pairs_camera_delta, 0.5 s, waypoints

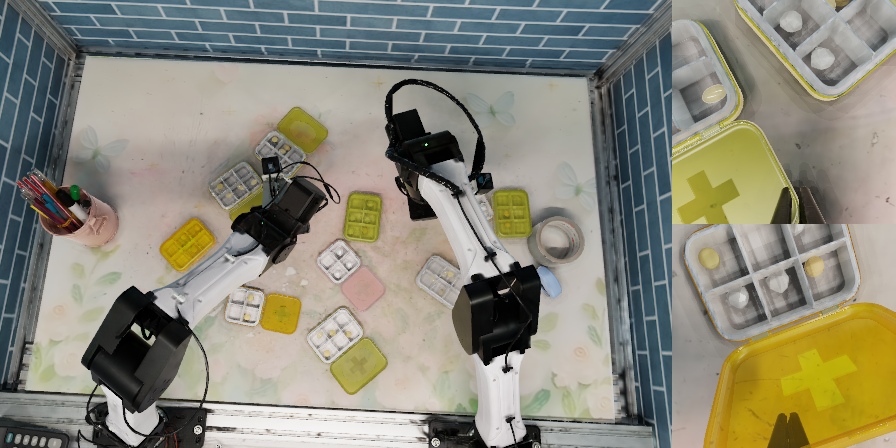R 180 -40 935, 25 24 94, 9 96 -27, 1. L -109 -33 963, -9 -30 95, 99 -15 4, 6. Camera 948, 0 -23 -97

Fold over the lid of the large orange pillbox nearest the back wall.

R: position x=+21 y=-18 z=-26 rotation rx=+1.5 ry=-0.8 rz=-1.1 grip=-1 | L: position x=-10 y=-10 z=-21 rotation rx=-16.5 ry=+14.0 rz=-12.3 grip=-6
